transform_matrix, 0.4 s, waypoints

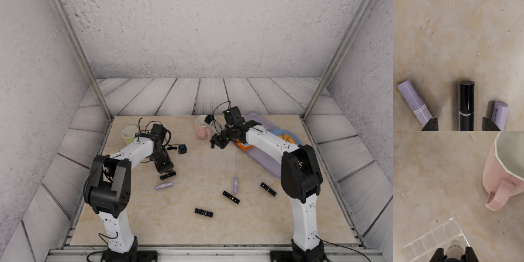R 471 -17 130, 39 51 -77, 80 -60 0, 19. L 362 189 71, 14 -25 -96, -91 -40 -3, 38. Camera -135 61 887, 66 0 -75, 0 -100 0
right matrix: 0.463 0.798 0.385 0.471 0.617 -0.602 0.507 -0.017 0.636 0.003 -0.771 0.130; gripper: 0.019
left matrix: 0.380 -0.914 0.142 0.362 -0.879 -0.404 -0.251 0.189 0.287 -0.030 -0.957 0.071; gripper: 0.038

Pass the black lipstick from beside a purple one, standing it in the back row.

right gripper: 0.000
left matrix: 0.377 -0.919 0.117 0.362 -0.887 -0.395 -0.241 0.186 0.268 -0.013 -0.963 0.051
